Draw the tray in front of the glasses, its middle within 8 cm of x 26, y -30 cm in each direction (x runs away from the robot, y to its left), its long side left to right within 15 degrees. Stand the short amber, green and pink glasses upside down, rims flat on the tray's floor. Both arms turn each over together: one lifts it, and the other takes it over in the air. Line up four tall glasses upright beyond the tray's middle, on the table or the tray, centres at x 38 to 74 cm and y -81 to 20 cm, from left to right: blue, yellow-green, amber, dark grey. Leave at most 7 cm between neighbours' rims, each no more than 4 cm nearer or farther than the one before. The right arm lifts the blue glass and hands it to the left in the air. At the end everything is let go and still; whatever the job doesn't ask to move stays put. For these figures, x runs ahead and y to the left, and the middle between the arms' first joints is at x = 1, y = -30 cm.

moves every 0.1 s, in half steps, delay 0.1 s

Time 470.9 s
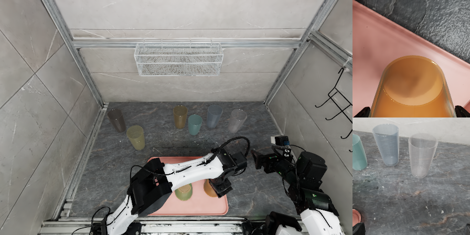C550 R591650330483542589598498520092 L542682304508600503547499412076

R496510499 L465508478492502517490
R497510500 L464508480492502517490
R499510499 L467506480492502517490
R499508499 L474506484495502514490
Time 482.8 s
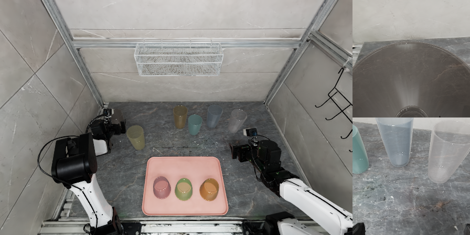C550 R576663348486547587598498517092 L414675393506535593600501493092

R459462590526516505500 L501544517491498497500
R473460570523514505500 L500548508490498496500
R473456570524516506500 L500544503489498498500
R468456575526516508500 L499540499490498496500
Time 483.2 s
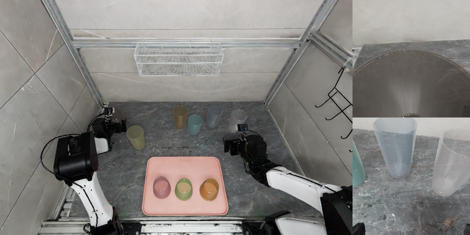C550 R570665357490544589599497513092 L414676396506535594600501494092

R456468588523516508500 L499538499491498497500
R468472566519514506500 L500540497491500497500
R471468566520514508500 L500540497490500499500
R467466570521514506500 L500534497491500497500
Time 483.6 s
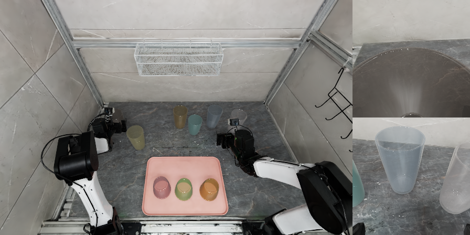C550 R564667367493540592600496509092 L414677396505536593600501494092

R459474576519514506500 L500520497493500499500
R461480568517512505500 L500508500
R472478556516512507500
R484474540514512505500 L500502500500500500460
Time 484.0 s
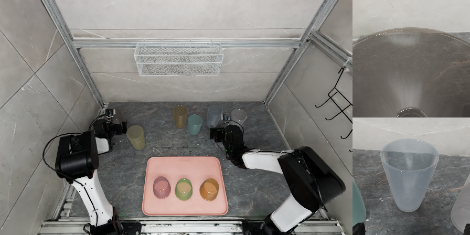C550 R558667376497535593600496505092 L414680395506539592600500494092

R492472526511510505500 L500504497500500500460
R496472516511506505500 L500504497500500500460
R498474511509506505500 L501504499500500500460
R498476511509504505500 L501504499500500500460
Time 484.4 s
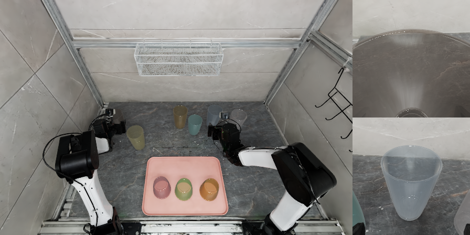C550 R557667379499533594600496502092 L414680396506539592600500494077

R498478511507504504500 L501504499
R496482510507502504500 L500504497
R496488507 L500492486
R497496503 L501478476
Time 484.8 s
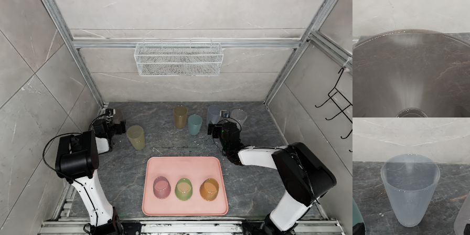C550 R557664381500530596600498501092 L414680396506538592600500494077

L502454460
L503430448499502499490
L503412448
L504388457506506503490
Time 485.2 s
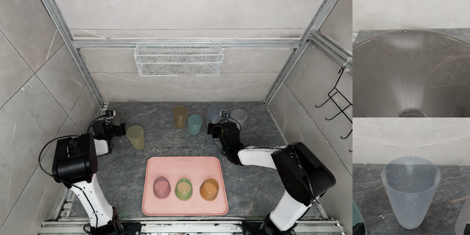C550 R557664381500529596600499501092 L416678390506542591600498494077

L506380462509508503490
L507384460506510503490
L509414467503510500490
L510418466503510500490
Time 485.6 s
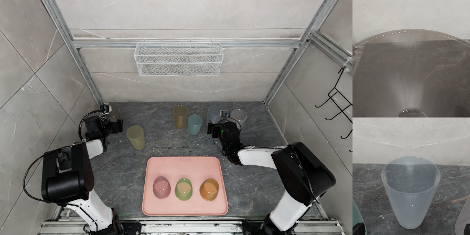C550 R557664381500529596600499501092 L417663386508540591600499492077

L512410467503512500490
L513388466504512501490
L509388478510512501490
L525386479513512504490
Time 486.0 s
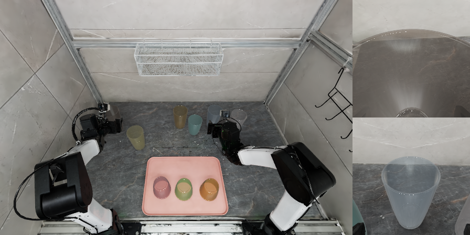C550 R557664381500529596600499501093 L419656381511543589599497489077

L540398475510514501490
L547408470507512501490
L564412472510514501490
L581420478511514502490
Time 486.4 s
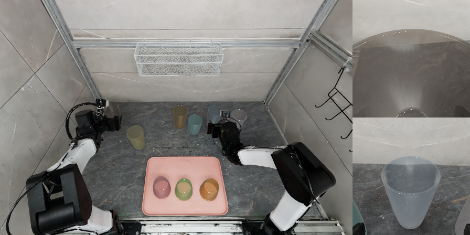C550 R557664381500529596600499501093 L422648378514543589599497485077

L591432479511512502490
L562446481510506501490
L555454480508504500490
L557462477506502500490
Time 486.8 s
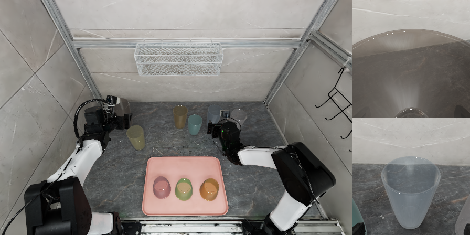C550 R557664381500529596600499501093 L437642377522541588597499476077

L574466474506502500490
L564466475506504500490
L559464475507502498490
L557464477507500498490
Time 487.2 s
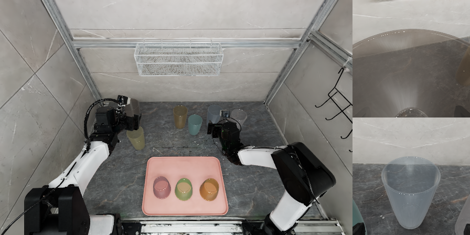C550 R557664381500529596600499501093 L450640374527542587596499471077

L568462474508500500490
L557464477508502500490
L554468477507500498490
L555474480507500498490
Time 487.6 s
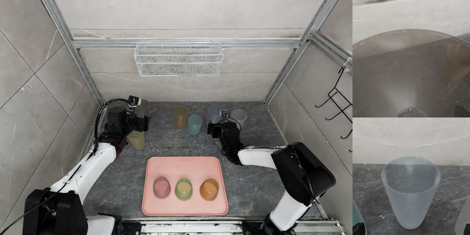C550 R557664381500529596600499501093 L461639372530542586595500468077

L567476478508500497490
L552474480508502497490
L545486484508500497490
L545496490510498495490
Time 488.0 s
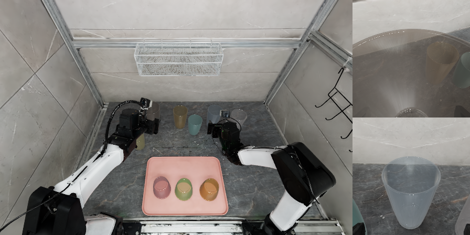C550 R557664381500529596600499501093 L472640369533543584593500464077

L559506490510500495490
L549500494510502495490
L548502498511500494490
L547502503514498494490
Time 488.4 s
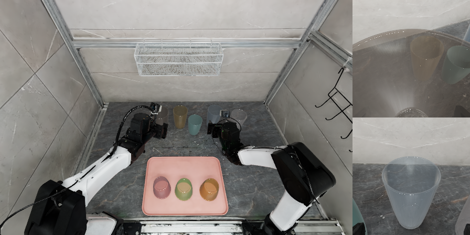C550 R556664381500529596600499501093 L482645366535545582592500460077

L559510501514500494490
L552504500512502493490
L550502500512500493490
L551498504514500491490
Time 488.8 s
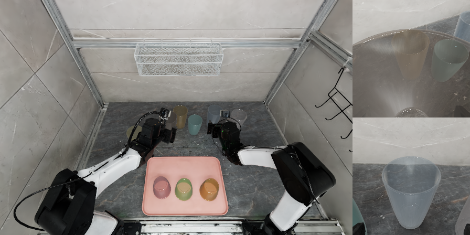C550 R556664381500529596600499501093 L491652365537545581591501458077

L564504502514500491490
L551500501512502493490
L544506503512500493490
L541510506514498491490
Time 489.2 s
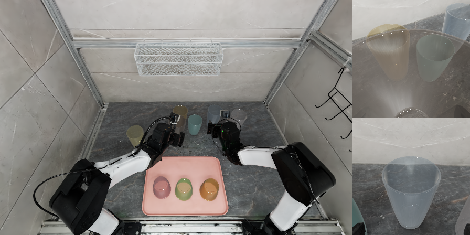C550 R556664381500529596600499501093 L501658364540545579589501454077

L541516506514498491490
L534534505511500491490
L517538508512498490490
L506524514514494488490
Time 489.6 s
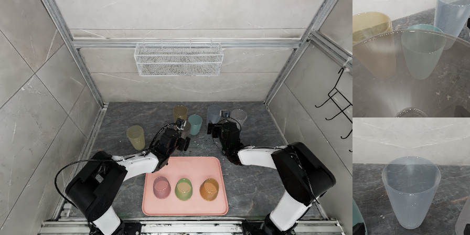C550 R556664381500529596600499501093 L507668363542546579588502452077

L503516514514494488490
L506502514515496487490
L506496514515496487490
L503496511514498488490
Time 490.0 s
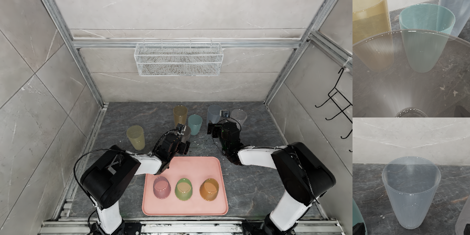C550 R556664381500529596600499501093 L508677364541545579588502453077

L503488508512498490490
L502486507512498490490
L502486507511498491490
L500492506510498493490
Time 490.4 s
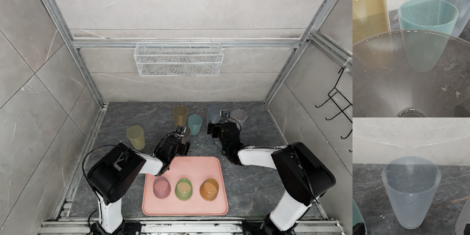C550 R556664381500529596600499501093 L508680365542543580589501454077

L499496504508498494490
L497498503507498496490
L497502500
L494506497
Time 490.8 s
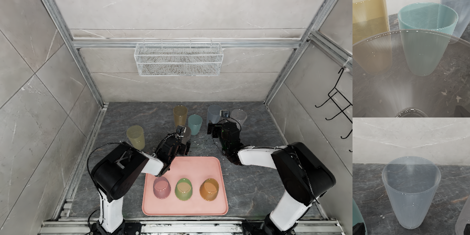C550 R556664381500529596600499501093 L509680366542540581589501454077

L494506497
L493504496
L493506496
L493506496
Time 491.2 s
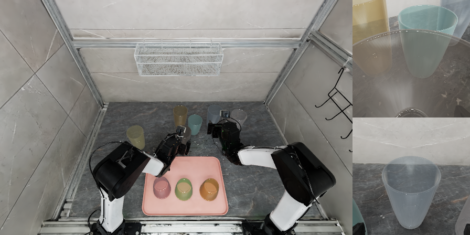C550 R556664381500529596600499501093 L509680366543538582589500454077

L493506496
L491506495
L493506496
L494506497
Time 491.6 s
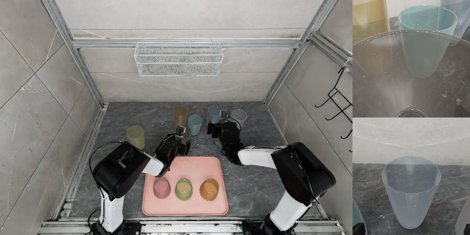C550 R556664381500529596600499501093 L509680366543537582589500454077

L494506497
L494506497
L496506499
L497506497
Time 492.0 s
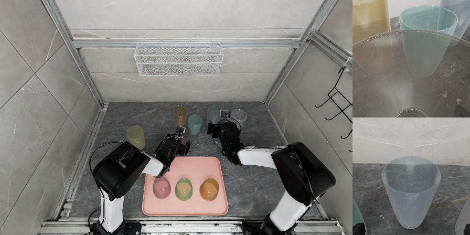C550 R556664381500529596600499501093 L509680365543537583589500454077

L497506497
L497506497
L497506497
L497506497
L497506497
L497506497
L499504499
R497506524 L499504499496500502517
R496514551 L499504499496500502517
R495522575 L499504499496500502516
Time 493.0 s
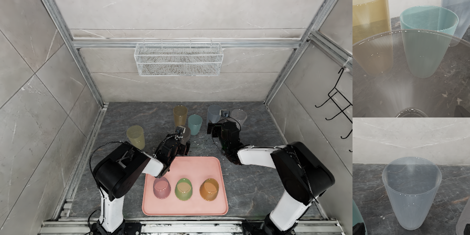C550 R556664382499529596600499501093 L508681365542539582589500455084

R500526582 L504486504
R509516558 L510470510510502493500
R509512549 L509464505511502491500
R504510545 L504460498510500493500
